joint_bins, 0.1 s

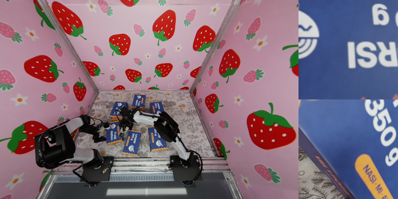R joints 57 127 97 -35 -25 -103, 221 165 68, -15 55 -82, 29 82 50, 0. L joints 24 86 42 -61 31 101, 182 292 59, 1 -57 -82, -96 -25 15, 89. Camera -73 -51 800, 64 -1 -77, -1 -100 0

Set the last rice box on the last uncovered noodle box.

128 127 134 121 129 129 0 128 124 135 120 127 127 241
